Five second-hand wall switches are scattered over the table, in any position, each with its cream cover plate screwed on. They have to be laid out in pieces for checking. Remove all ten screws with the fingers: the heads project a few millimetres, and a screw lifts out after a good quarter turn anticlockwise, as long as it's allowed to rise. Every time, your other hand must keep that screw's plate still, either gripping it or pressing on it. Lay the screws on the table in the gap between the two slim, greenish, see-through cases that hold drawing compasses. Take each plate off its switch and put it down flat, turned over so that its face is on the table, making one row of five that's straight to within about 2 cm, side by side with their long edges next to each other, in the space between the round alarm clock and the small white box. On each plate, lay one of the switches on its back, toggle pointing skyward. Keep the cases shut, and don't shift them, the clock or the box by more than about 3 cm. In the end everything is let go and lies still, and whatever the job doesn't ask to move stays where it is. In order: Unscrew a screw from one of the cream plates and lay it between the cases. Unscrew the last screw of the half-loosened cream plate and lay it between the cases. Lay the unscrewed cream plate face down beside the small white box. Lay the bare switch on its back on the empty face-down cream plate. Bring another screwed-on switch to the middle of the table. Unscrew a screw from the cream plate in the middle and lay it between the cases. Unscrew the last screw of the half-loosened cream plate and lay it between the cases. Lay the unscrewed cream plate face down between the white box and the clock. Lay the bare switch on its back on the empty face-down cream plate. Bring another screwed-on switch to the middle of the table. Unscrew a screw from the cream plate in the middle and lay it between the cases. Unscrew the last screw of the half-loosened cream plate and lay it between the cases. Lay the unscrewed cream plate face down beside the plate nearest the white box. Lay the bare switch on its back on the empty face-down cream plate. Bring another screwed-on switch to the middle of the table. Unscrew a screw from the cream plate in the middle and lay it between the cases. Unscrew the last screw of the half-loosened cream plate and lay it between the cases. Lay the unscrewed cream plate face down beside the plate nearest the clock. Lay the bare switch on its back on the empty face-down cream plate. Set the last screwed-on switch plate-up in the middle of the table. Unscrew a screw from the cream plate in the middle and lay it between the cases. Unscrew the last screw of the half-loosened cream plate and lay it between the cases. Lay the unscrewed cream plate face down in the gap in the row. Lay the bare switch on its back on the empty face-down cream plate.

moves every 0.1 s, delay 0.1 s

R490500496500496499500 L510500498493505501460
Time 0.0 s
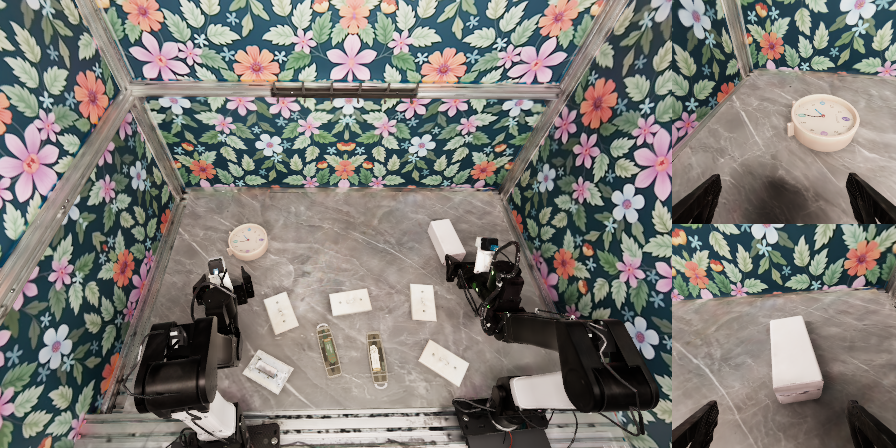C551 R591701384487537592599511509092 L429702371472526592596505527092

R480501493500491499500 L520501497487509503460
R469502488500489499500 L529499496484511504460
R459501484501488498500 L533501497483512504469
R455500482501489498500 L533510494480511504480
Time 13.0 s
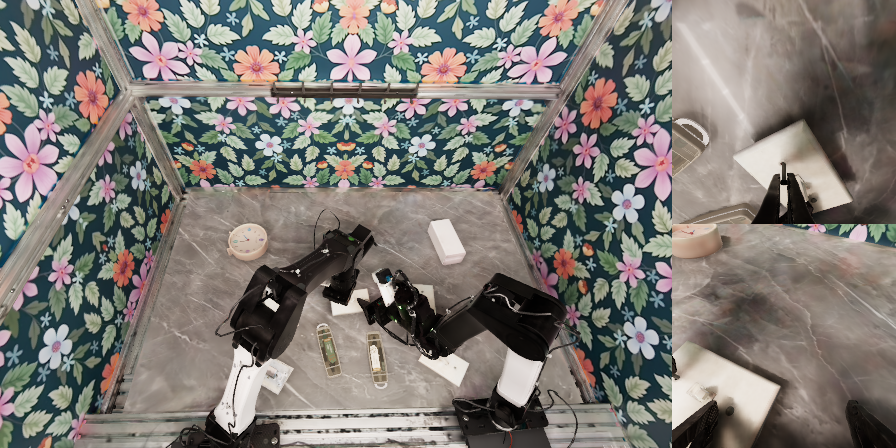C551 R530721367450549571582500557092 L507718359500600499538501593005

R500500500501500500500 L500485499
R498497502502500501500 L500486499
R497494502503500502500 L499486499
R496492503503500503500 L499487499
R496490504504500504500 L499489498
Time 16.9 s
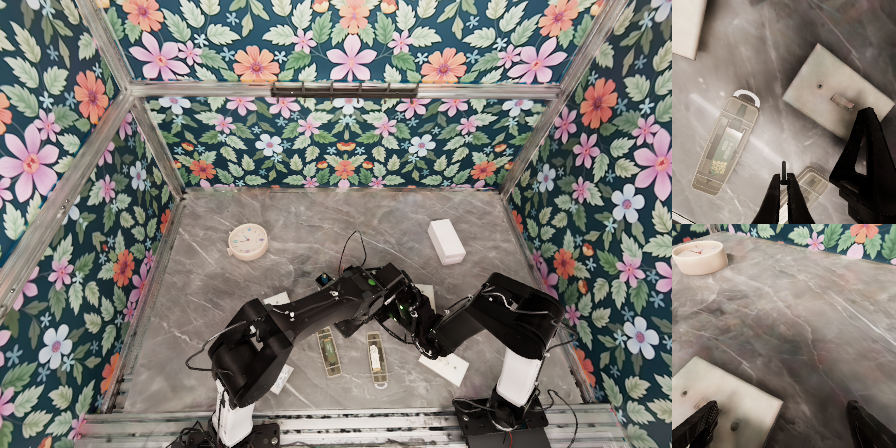C551 R528717368447543574582501558092 L511708339487597522575495566005

L507499478515521507496
R500496499 L506505481515521507496
R500492499 L506509483515521507496
R500492499495506501500 L507515490515521506496
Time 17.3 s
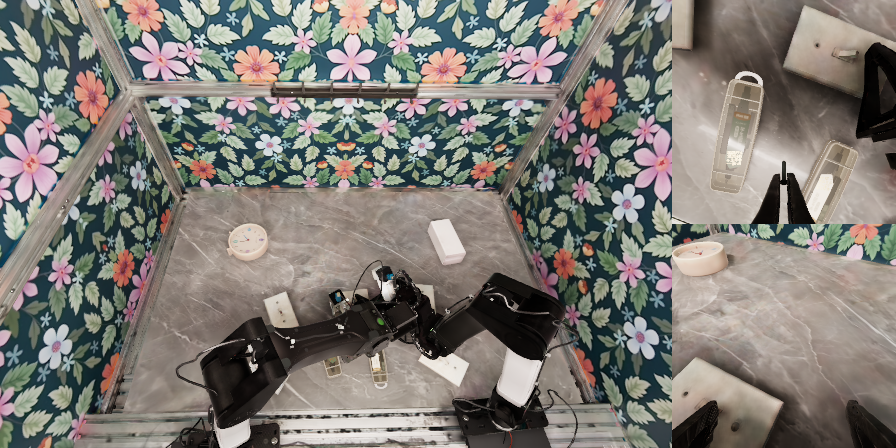C551 R528717368447542574582501558092 L513711328486592536589496546005

R500495499489512502500 L508519494515521506496
R500501498484516502500 L507520501515521505496
R504507497481520501500 L508520505515521505496
R508512495479522500500 L508517507512515502496
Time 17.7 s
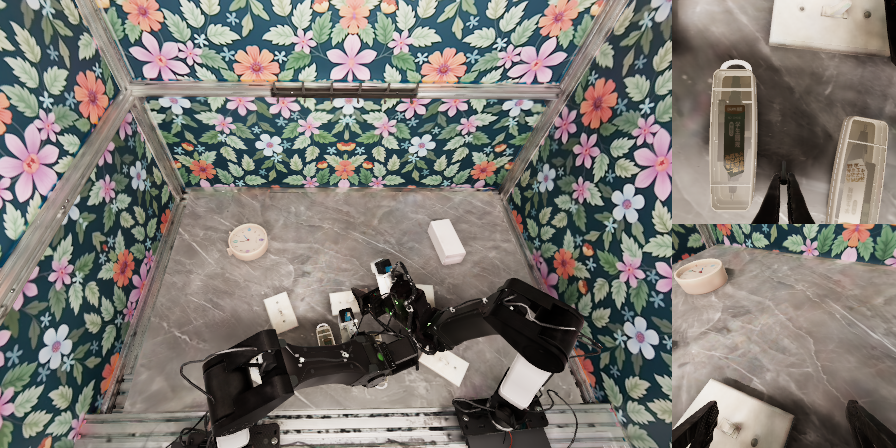C551 R525711369451545575586510551092 L513719323487587548597501525005

R510515494478523499500 L509513508509509500496
R510515493478523499500 L508508508506505500496
R511514494478523499500 L505505506504503500496
R511514492478523499500 L502503504503502501496
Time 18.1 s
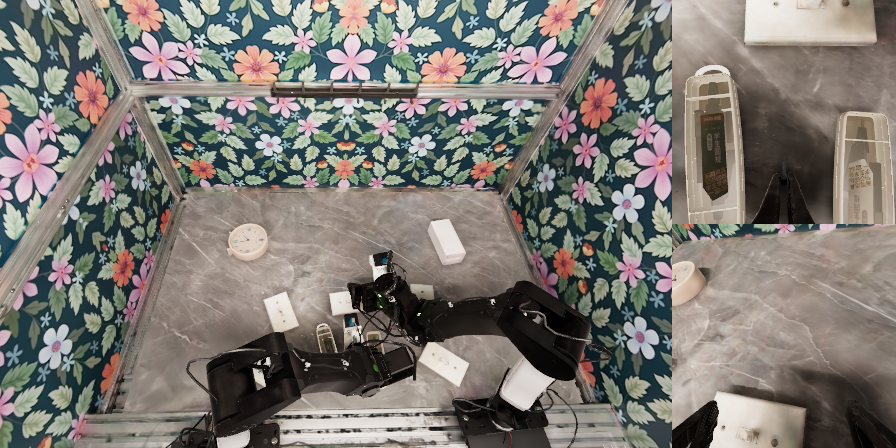C551 R523710369464559573593522528092 L515723325492583555599499516005

R512514492478523499500 L500502503
R511515490479523499500 L499503502
R511517490478523498500 L498503502
R512521489478522496460 L498503501501501502514
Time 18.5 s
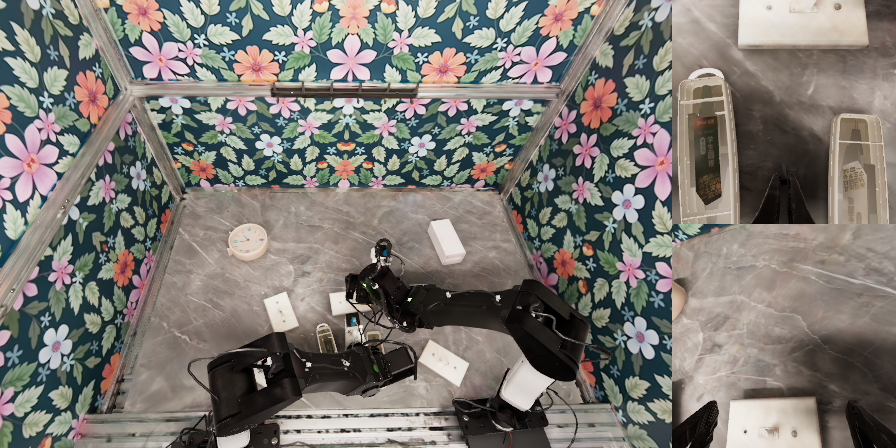C551 R522708368472568568595531508092 L515723325493583556599499515005

R512523488477522495460 L499502500501500501512
R513524486477521495460 L500492500501501501509
R511522485476521496469 L500484500
R511522484476521497479 L494476511506504499500
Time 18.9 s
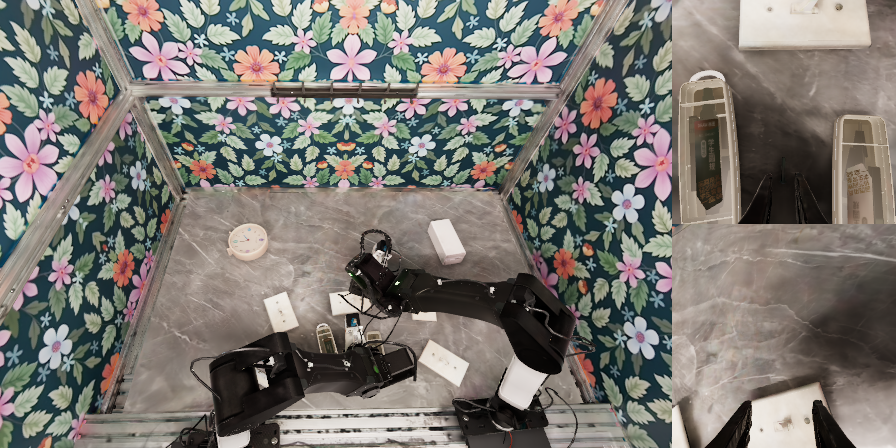C551 R521707368482579559593533483036 L515723325492582557599500514016

R511522485476520497494 L490467523510508497500
R513522486481515495500 L492469523510507496500
R513521486481515495500 L491474530511507496500
R512520486480517496500 L492480532512509496500
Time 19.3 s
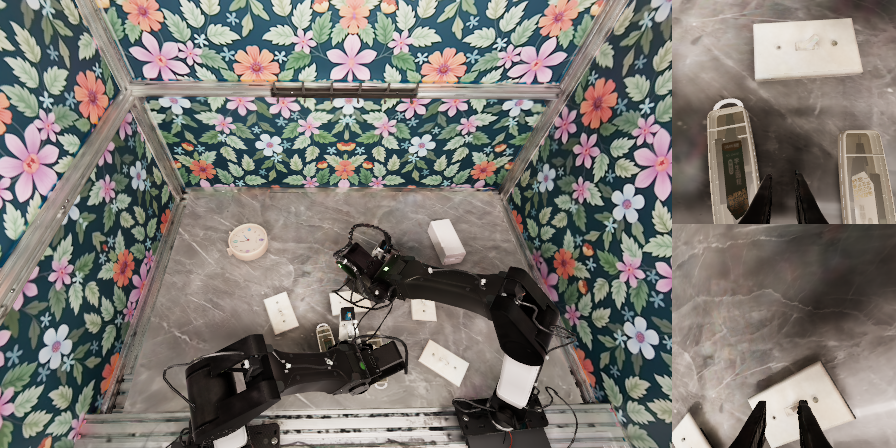C551 R520708366489588546586531461023 L511716330496577563600499507016

R509518488478519497500 L487484536513510497500
R509518487477520497500 L489480539514511495500
R510519485476520497500 L496478541515512494500
R511520483476520496500 L499479541515513493500
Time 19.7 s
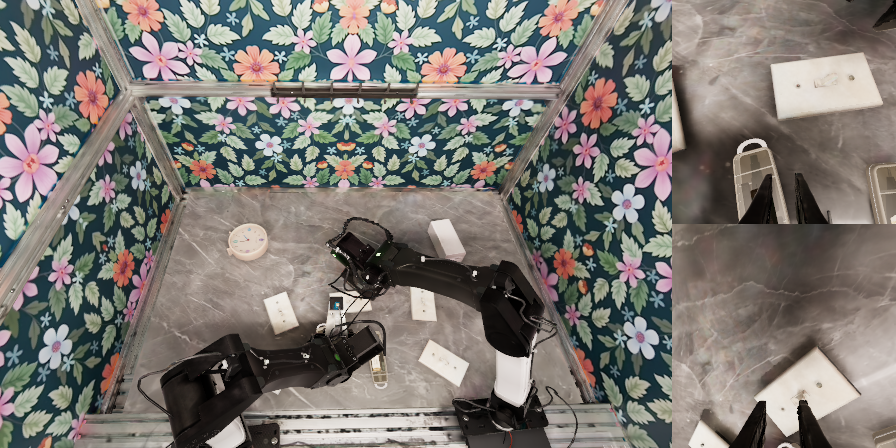C551 R518708366491593534578528444023 L503716338498572570600502501016

R511520483475520496500 L502480540515513492540
R510520483475520496500 L504481538514514491540
R511522483476518496500 L507481537515515491540
R512523483478516496500 L510481535515515490537
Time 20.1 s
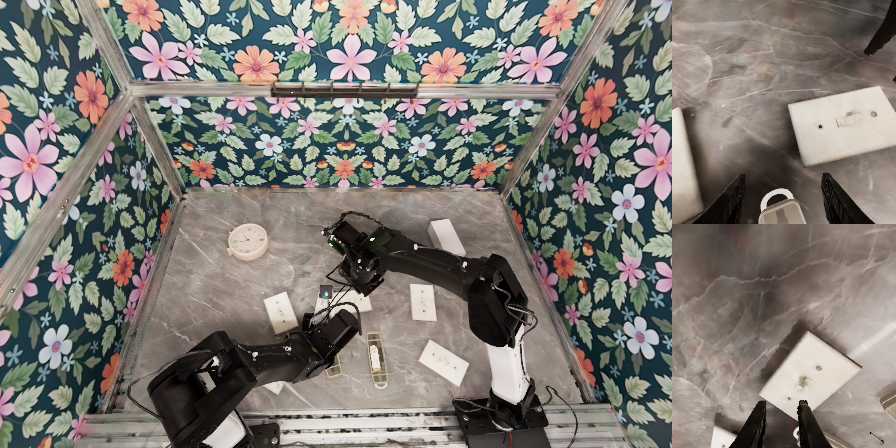C551 R517708366491598519564520426023 L497716349504564576600502493060

R513522483483511494500 L514481526513513491526
R512523485487507494500 L516485524512513492509
R511524488491503493500 L515487522512513492500
R511524490493502493500 L512489519510510492500
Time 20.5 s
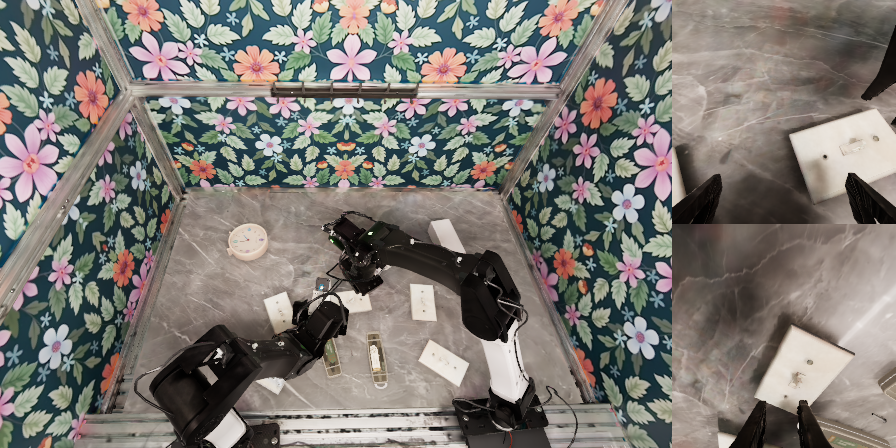C551 R517710364491599508556512418023 L496715356513557581599501484091

R511523491494501493500 L512489517510510492500
R511522491494501493500 L515486516511510492500
R512522490494501493500 L513487516511509492500
R512521490494500493500 L512488513509508493500
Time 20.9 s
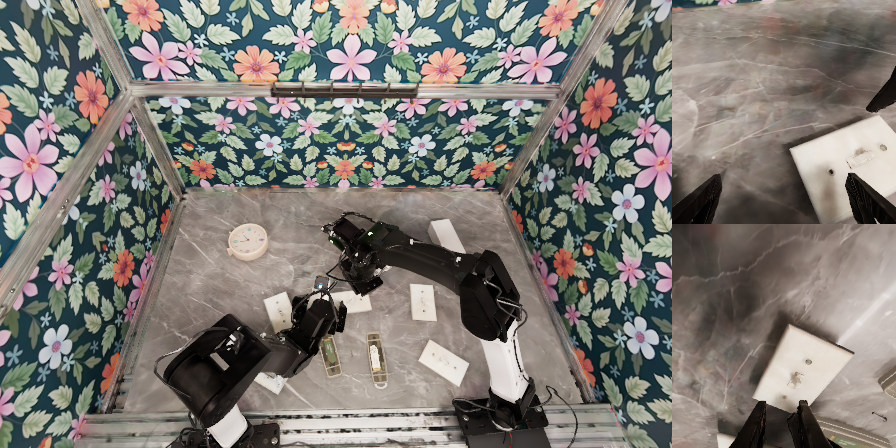C551 R517711364491599508555512417023 L496717359518552583598501478091

R513521490494500492500 L512487512508506492500
R510518492495500493500 L513487512507505492500
R509512494496500495500 L512490512505504493500
R506505496498500497500 L510490510504504494500
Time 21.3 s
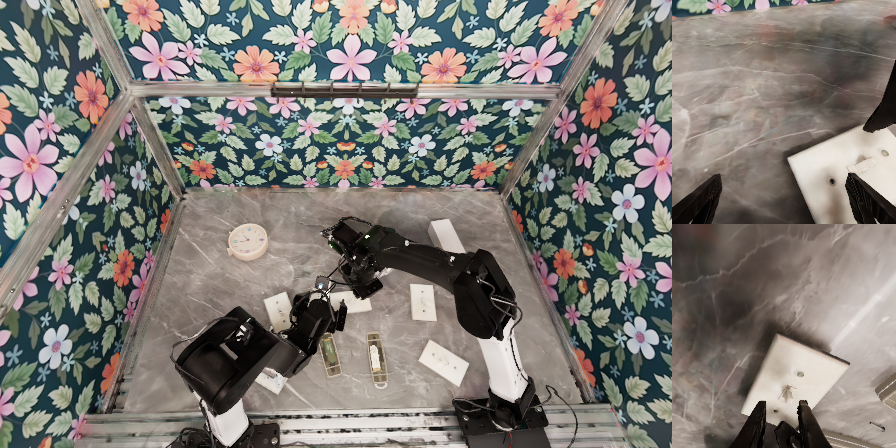C551 R519716362495600503555506417023 L497718361521549584597501475091

R504500498 L510487510504504494500
R502498500 L511484510505503493500
R501498500 L511484510505503493500
R501498501 L510484509505503493500
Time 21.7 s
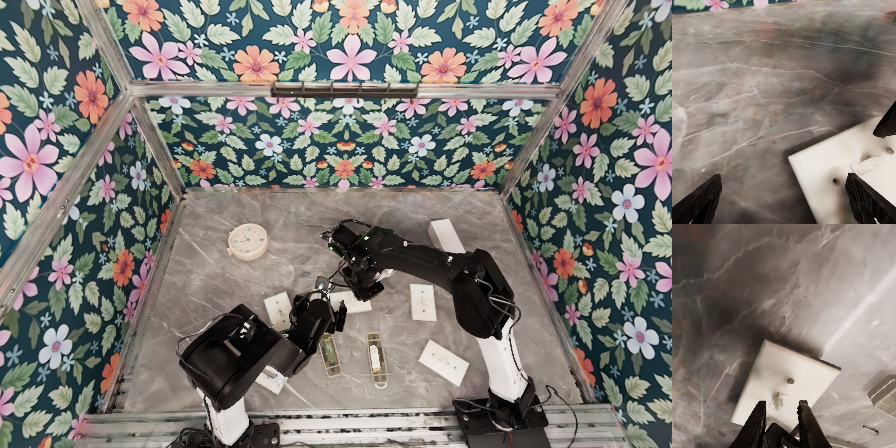C551 R520717361497600502555504417023 L497719361522549584597501475091

R500498501 L510485509505503493500
R500498501 L509486508504503494500
R500498501 L507490505503502496500
R500498501 L504495502
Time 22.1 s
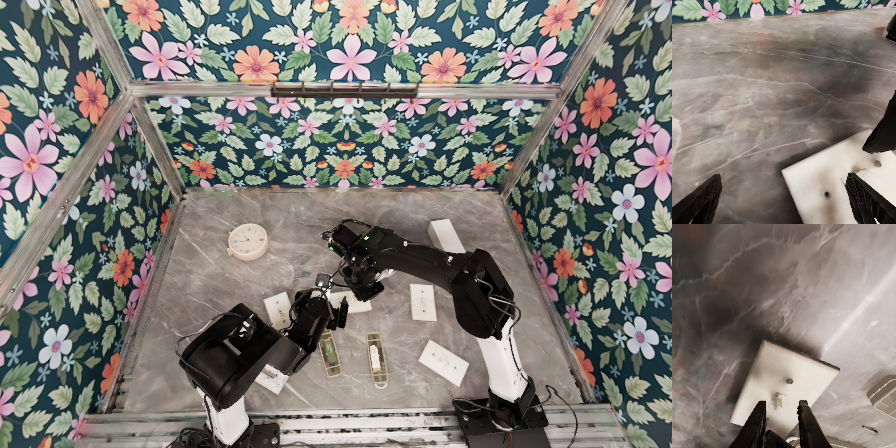C551 R520717361497600502555504417023 L500716363526545585596497472091

R500498501 L501498500
hold
hold
hold
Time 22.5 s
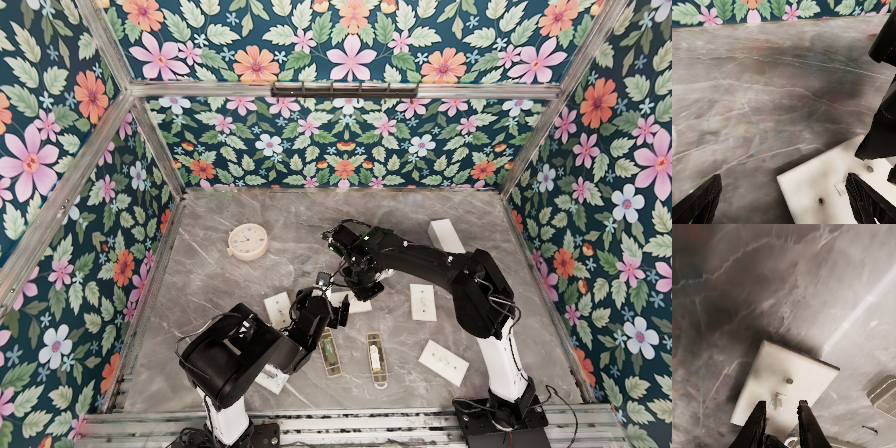C551 R520717361497600502555504417023 L500715364527544585596496472091

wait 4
R502504500499499499500 L498504501498499501500
R504509500498499498500 L497507502497499503500
R505511499497499497500 L495511499495499504500
R504513498497499497500 L494515496493499505500
R503513497497498497500 L495515495494500504500
R503515497497498497500 L495515495494500504500
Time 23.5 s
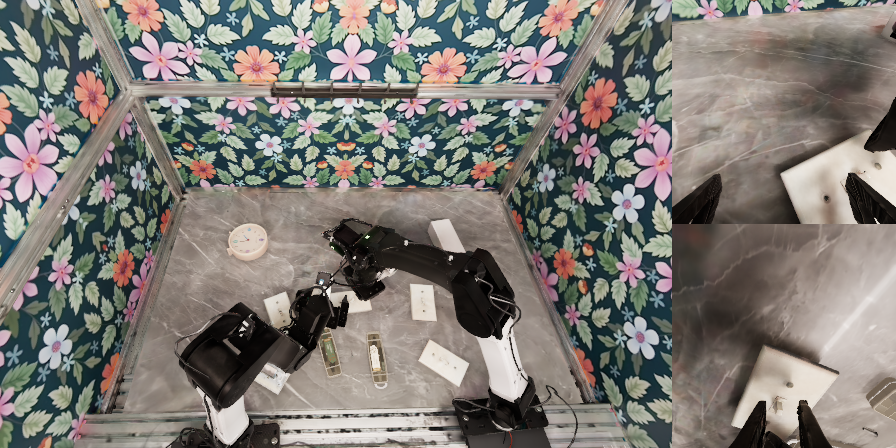C551 R521717362497600502555503416023 L499717363525548584596498472091

R503517496497498496500 L496513495495500504500
R503518496496498496500 L496515494494500504500
R503517497497498496500 L497512495495500504500
R502516497497498497500 L497512495495500504500
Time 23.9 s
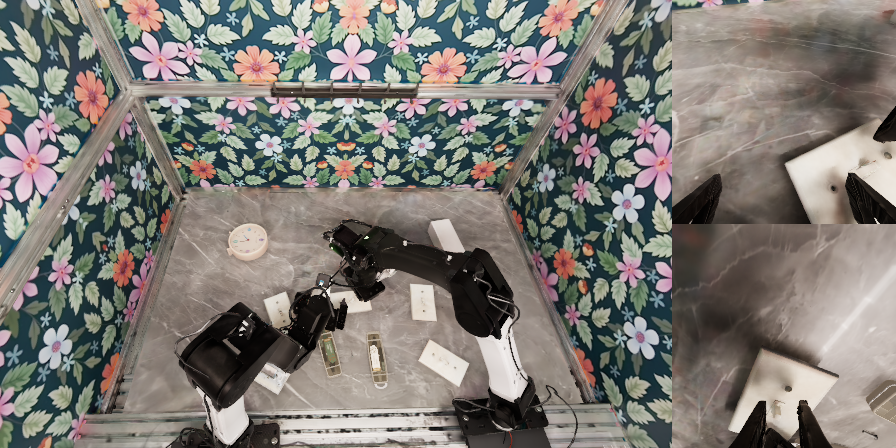C551 R521718361499600501555502416023 L498720362524552582596499473091

R502514497497498497500 L496513494495500504500
R502515497497498497500 L496513494495500504500
R502515497497498497500 L496514493494500504500
R502514497497498497500 L496514493494500504500
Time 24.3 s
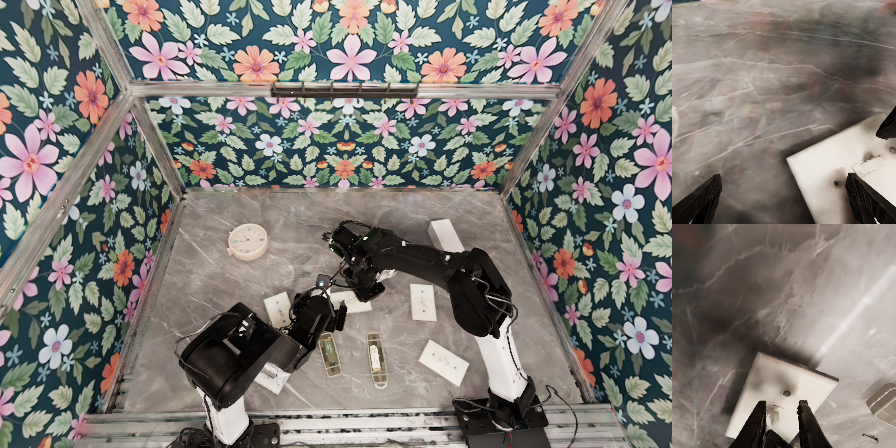C551 R521719361499600501555501416023 L498720362523553582596500473091

R502513497497498497500 L496514493494500504500
R502512497497498497500 L495514493494500504500
R502512497497498498500 L495514493494500504500
R501511497498498498500 L495514493494500504500
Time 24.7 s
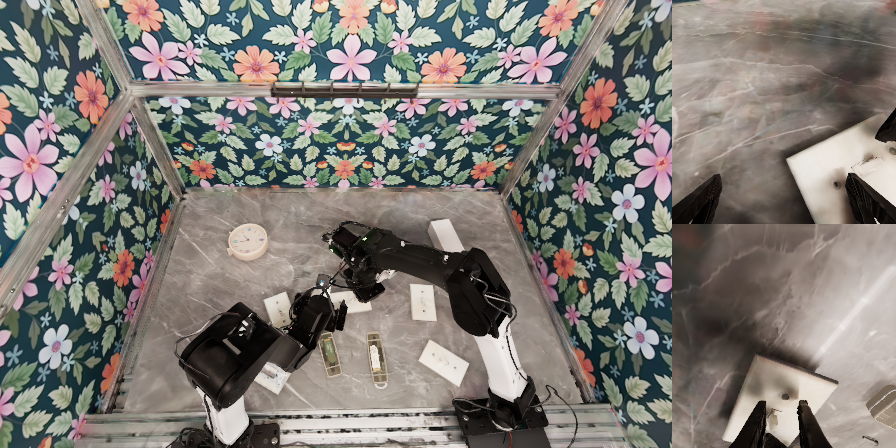C551 R521720361500600500555500416023 L498720362523553581596500473091

R501509498 L495514493494500504500
R500506499 L495514493495500504500
R500503499 L495514492495500504500
R500502499 L495512493495500503500
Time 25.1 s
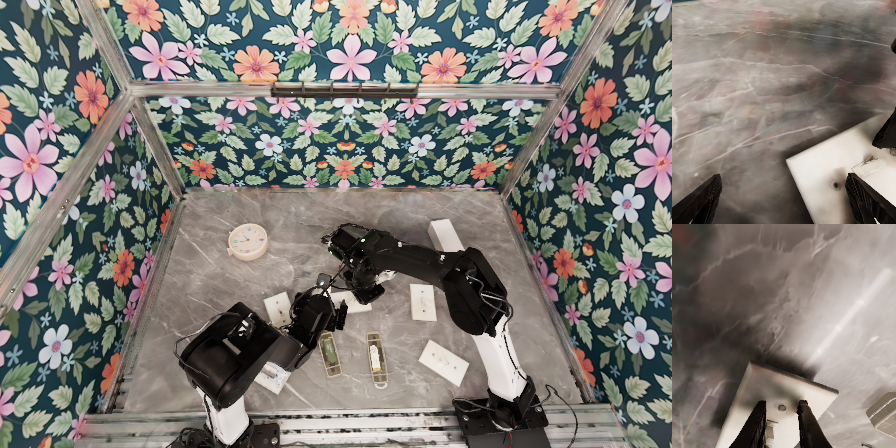C551 R522722361501600499556498417023 L498720362523554581596500473091

R500502499 L496512493496500503500
R500502499 L496511493496500503500
R500502499 L496511493496500503500
R500502500 L496511494496500503500
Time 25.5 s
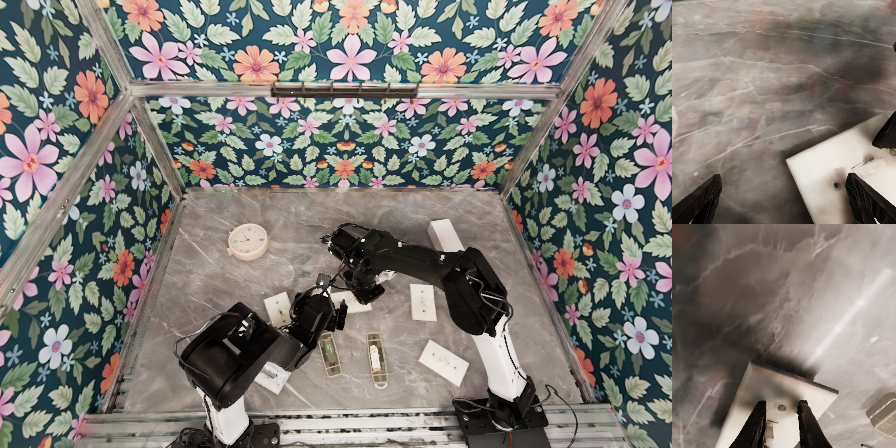C551 R522722361501600499556498417023 L498720362523554581596500473091

R500502500 L496511494496501504500
R500502500 L496511494496501504500
R500502499 L496511494496501504500
L496511494496501504500
R500502500499500500485 L496511494496501504500
R500502500499500500485 L496511494497501504500
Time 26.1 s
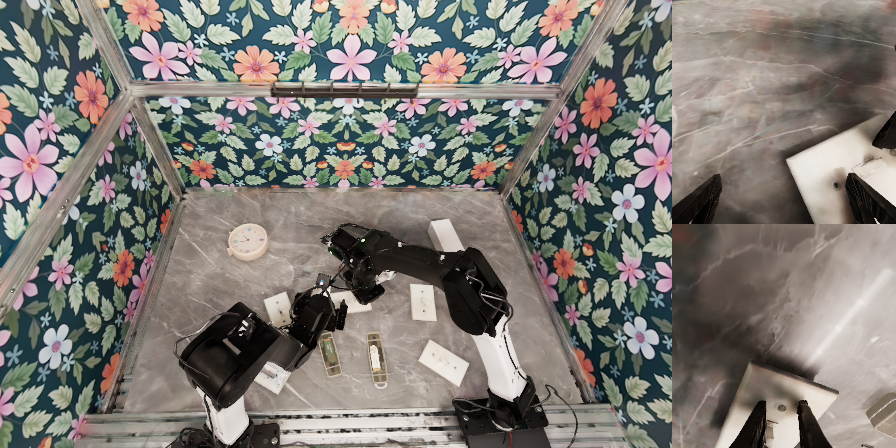C551 R521722361501600499556499417019 L498720362523554581596499473091

R502502498499500499485 L496511494497501504500
R501502498499500499493 L496511494497501504500
R500501499 L496511493496501504500
R500500499500500500500 L496511493496501504500
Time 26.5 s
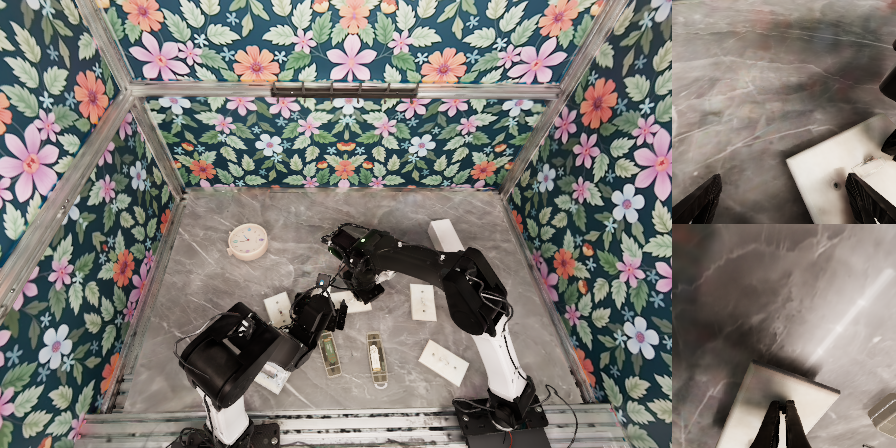C551 R521722361501600499556499417005 L498720362523554581596499473091

R500500500500478500500 L496511494497501504500
R500500500500456500496 L496511494497501504500
R501499500500437500496 L496511494497501504500
R500499499500427500496 L496511494497501504500
R500498499500422500496 L496511493496501504500
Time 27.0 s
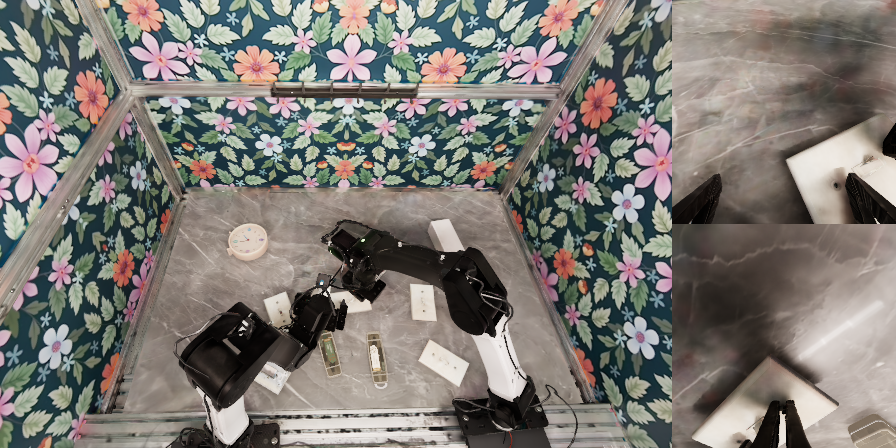C551 R522722361501600499588499452005 L498720362523554581596499473091

R500498499500420500496 L496511493496501504500
R500498500500419500496 L496511494497501504500
R500497500500419500496 L496511493496501504500
R500497500500418500496 L496511494497501504500
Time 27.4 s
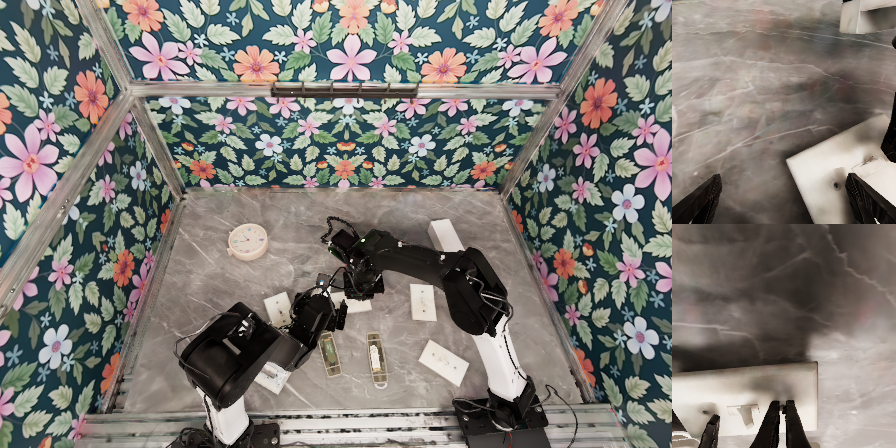C551 R522722361501600499599499516005 L498720362523554581596499473091

R501497500500418500496 L496511494497501504500
R501497500500440500496 L496511493497501504500
R500497499500462500496 L496511494497501504500
R500494499500480500496 L496511494497501504500
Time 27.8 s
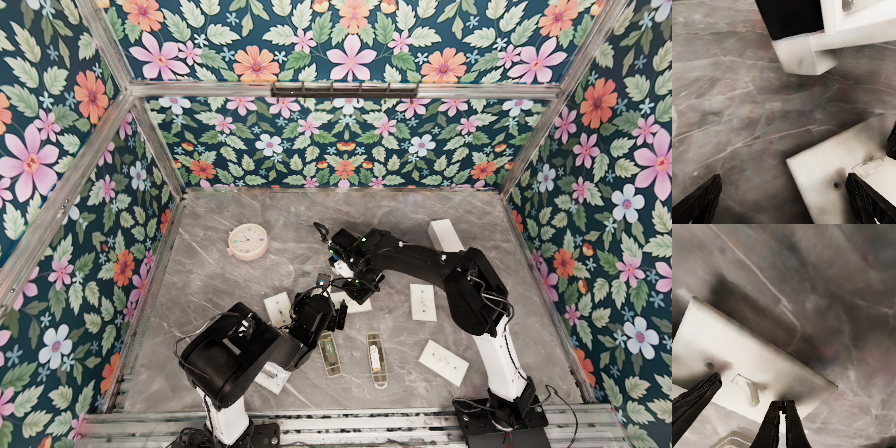C551 R522721361500600500566500575005 L498720362523554581596499473091

R500490500500490500496 L496511494497501504500
R500484500500495500496 L496511494497501504500
R499479501 L496511494497501504500
R499477501 L496511494496501504500
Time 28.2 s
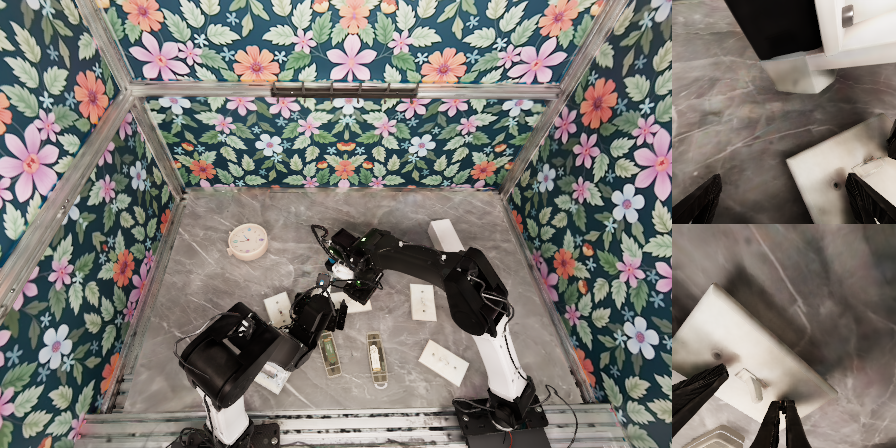C551 R522720361501600499556500583005 L498720362523554581596499473091

R499476501 L496511494496501504500
R498480501 L496511493497501504500
R498483501 L496511493497501504500
R498485502 L498505496499501502500
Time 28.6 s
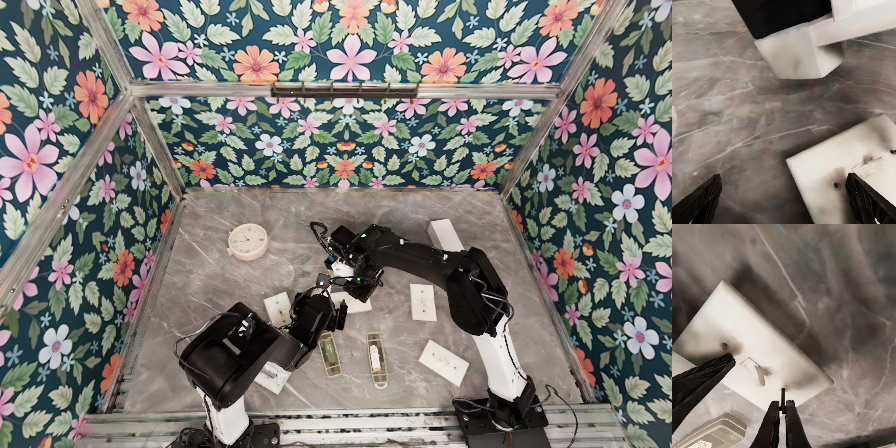C551 R522718361502600498556501583005 L498720362523554581596499473091

R498486502 L499501499501501500500
R498486502 L501498500502501499500
R498486502 L502495502504501498500
R498487502 L502493503504501498500
R498490502 L503491504505501497500
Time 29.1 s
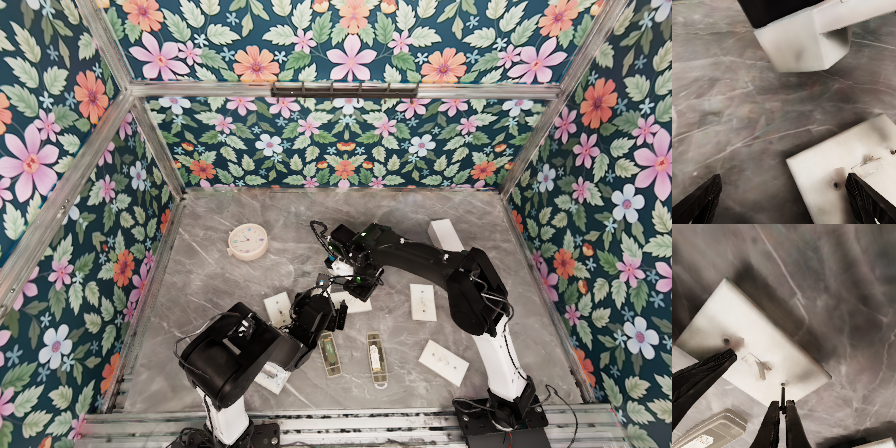C551 R522717361502600498556500583005 L498720362523554581596499473091

R497492503 L504489505506501497500
R496493503 L505486506507501496500
R496493502 L505486507507500496500
R496494502 L506486507507500496500
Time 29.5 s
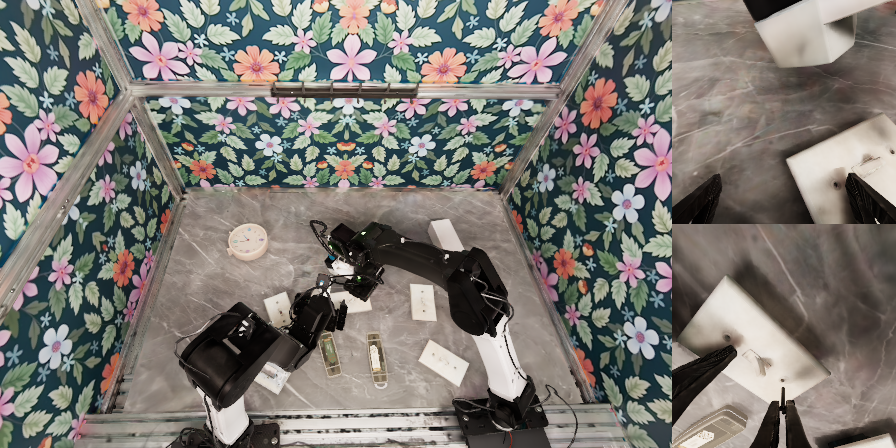C551 R522716361503600498556500583005 L498720362523554581596499473091

R497494502 L505486507507500496500
R498495502 L505486507507500496500
R498496502 L505486507507500496500
R498498501 L505486507507500496500
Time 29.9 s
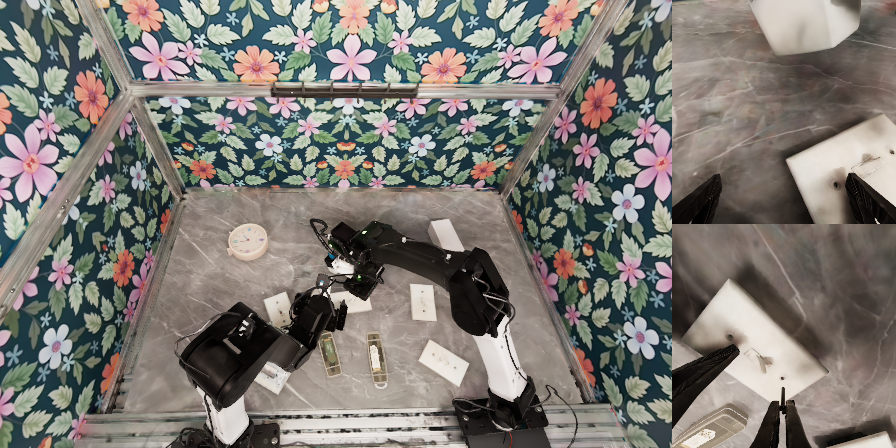C551 R522714361501600499556500583005 L498720362523553581596499473091

L505486507507500496500
L505486506506500496500
L505486506506500496500
L504487506505500496500
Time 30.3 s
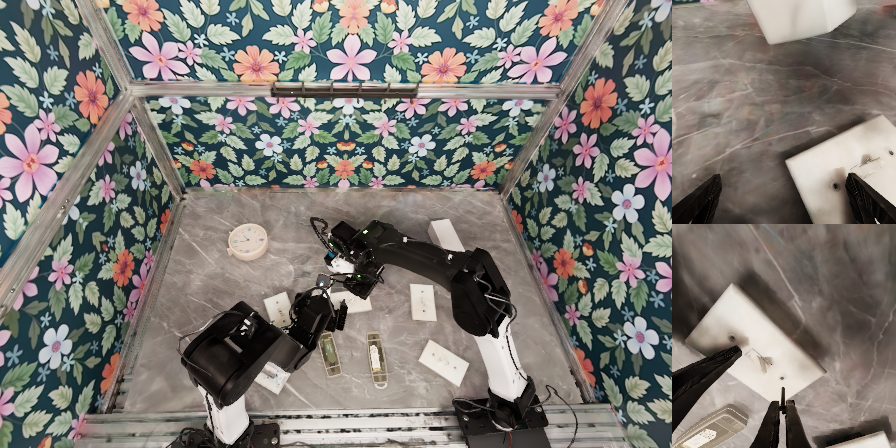C551 R521714362501600500556500583005 L498720363524552582596499473091

L503489505504500497500
L502492503503500498500
L502494502
R501502500 L501496501
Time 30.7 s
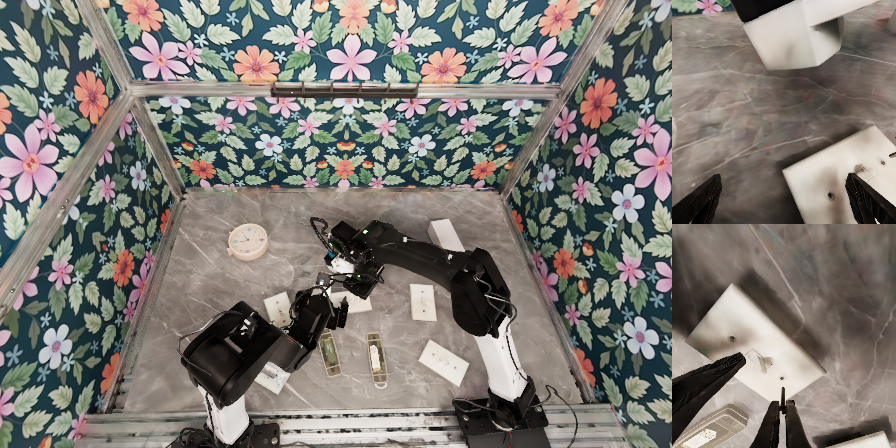C551 R521714362501600500556500583005 L499718364525549584596498472091

L500497501
L500498501
L500498500
L501498500
hold
L500498500
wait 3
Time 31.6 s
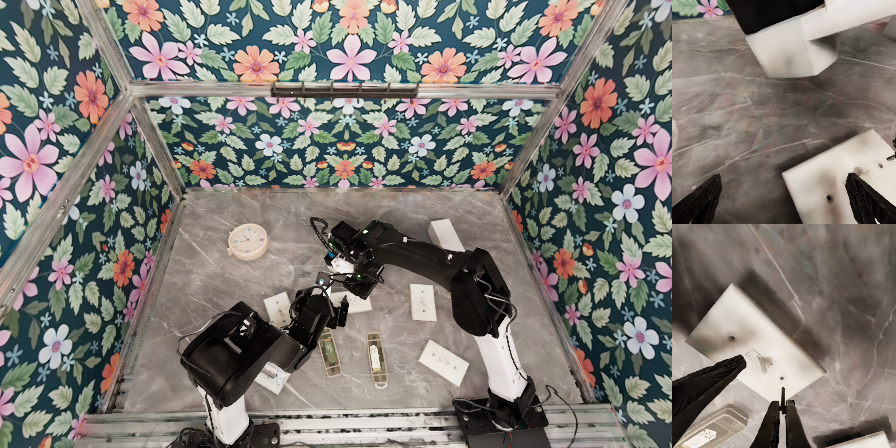C551 R521714362501600500556500583005 L499717364525548584596498473091

hold
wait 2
R499493496504504504496
R499484493510508509496
R500471485514511512496
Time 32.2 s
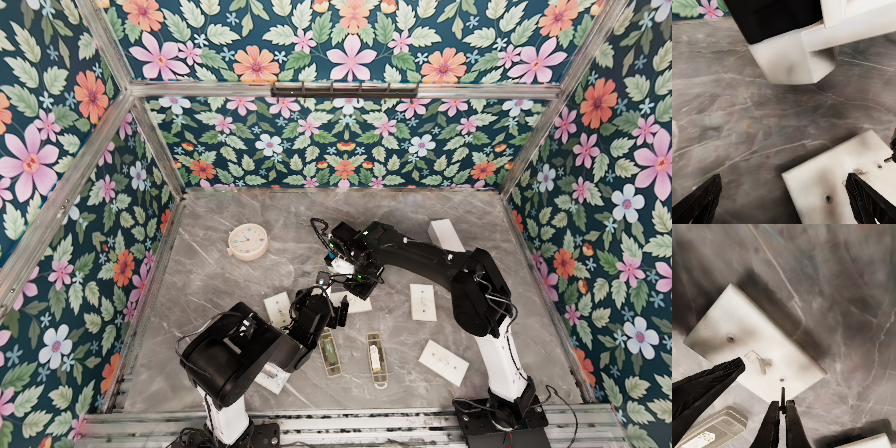C551 R523715360500600500558500582005 L499717364525547584596497472091

R494456482517512516496
R489458487516510516496
R492473481515511515496 L500497500
R498489474514513513496 L500494500499501501500
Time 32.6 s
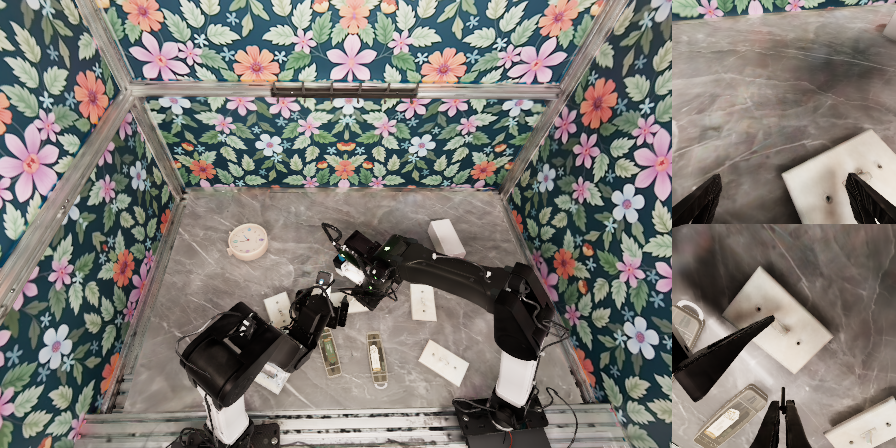C551 R523703352487598515564496577005 L499717364525548584596498473091

R500497473512512511496 L500492500
R488493475514513514496 L501492500496506504500
R477490479516515517496 L503495500493511507500
R476492481515514515496 L503496501493513507500
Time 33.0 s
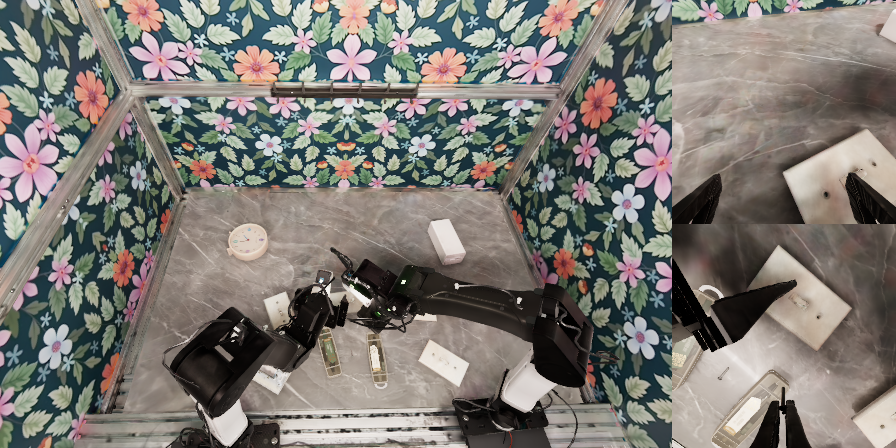C551 R525705341483595525568494573005 L499714363526549583596499470091

R475500483515515516496 L506497500492516508500
R474508487516517517496 L507500497490518510500
R478509491515515516496 L507500496490516509500
R480510498514514516496 L509498495490518510500
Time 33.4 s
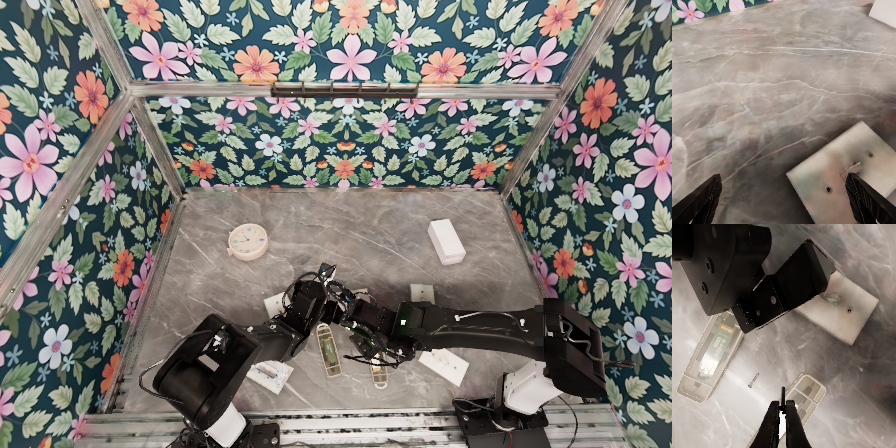C551 R520709331476590537574492567005 L499712364531556577591505459091

R483513506514515517496 L509500494488520511500
R486518508513514516496 L510501493487522512500
R487522505513513515496 L510501492486523513500
R486516507512512515496 L511503489486524513495
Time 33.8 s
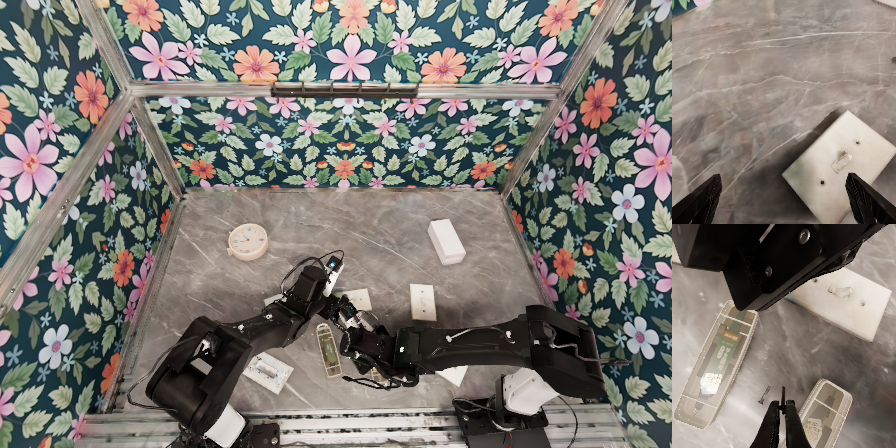C551 R518716329472582549581493559005 L501710365537566565582510444091

R486509508512511515496 L510505488485524514495
R488505509512510515496 L509510487484524514500
R490505508511510514496 L508514486483524515500
R492507506509508511496 L507517484482523515500
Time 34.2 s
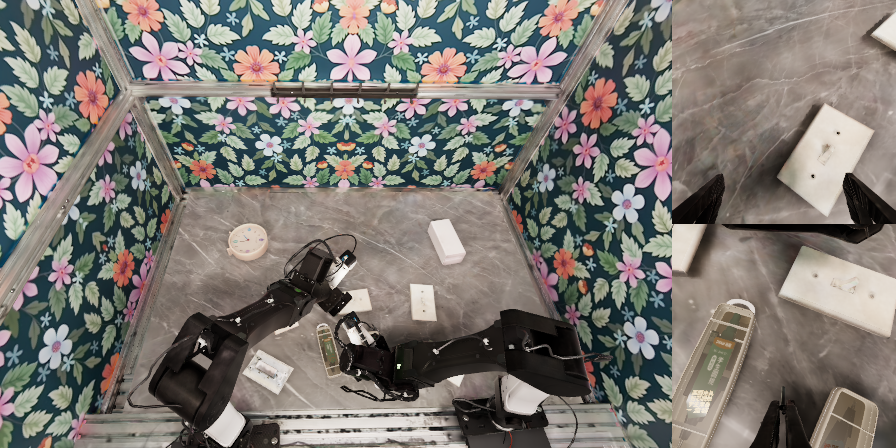C551 R516722329468574560585495552005 L505706364540577549564514424087

R492508506506506509496 L507517483482523515500
R493503505505505507496 L507517483482523515500
R495500505504504506496 L507518483482523514500
R496498503503503504496 L505519482482524514500
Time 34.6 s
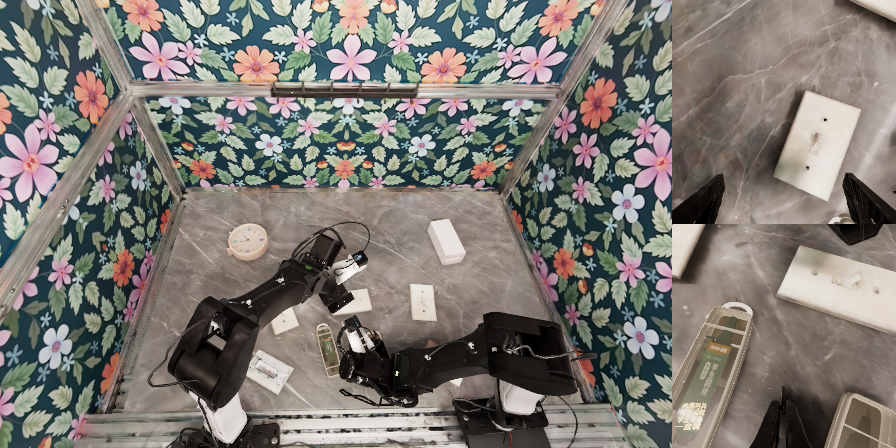C551 R515724330467570563587497549005 L508708364536588532545513412087

R498499503502503503496 L503520481482524514500
R498500502502503503496 L502521481483522513500
R499500502502503503496 L501521481484520511500
R499500502502502502496 L501518482486515508500
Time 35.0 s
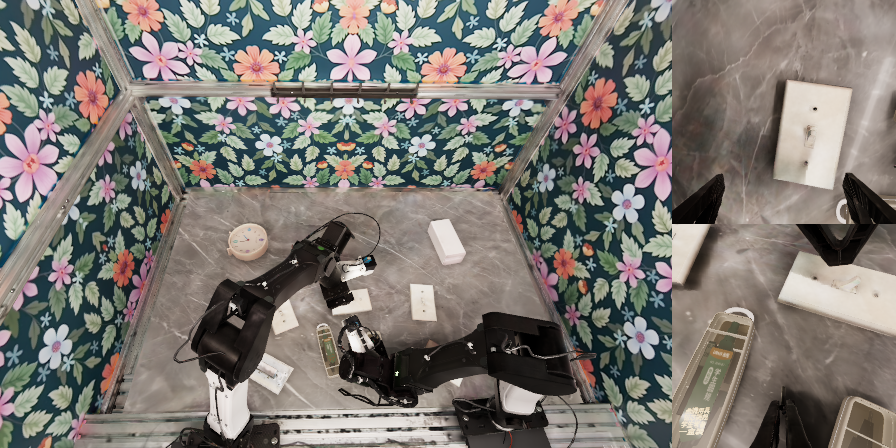C551 R514724331466569564588498548005 L508712364528595515526508404087

L501517484489510505500
L502515486491506502500
L503516488493503501500
L504515490493502500500
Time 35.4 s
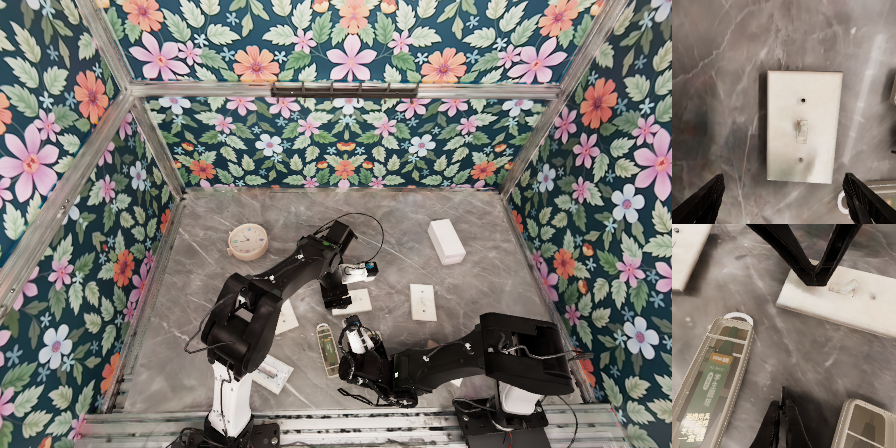C551 R514724331466568565588499547005 L508713362526596510519506402087

L504515490493502500500
L503515489493502501500
L503514489493501500500
L503513489493501500500
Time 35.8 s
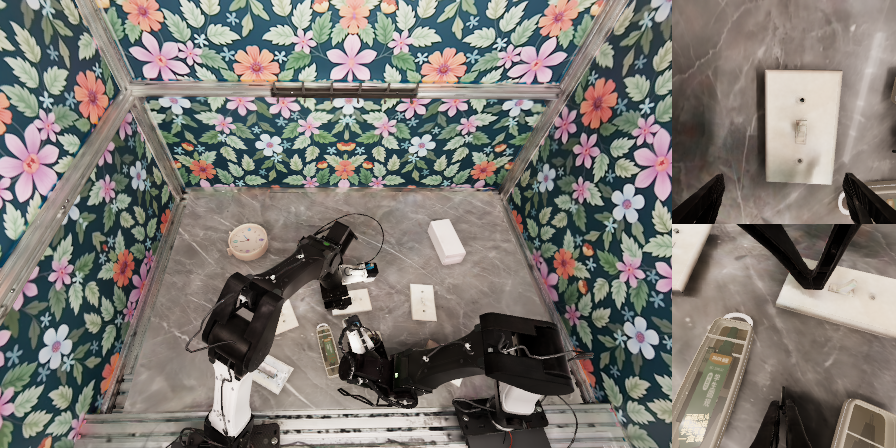C551 R514724331466568565588499547005 L508714362525596510518505402087

L503513489493501500500
L503511490494501500500
L502507493496500500500
L501502495
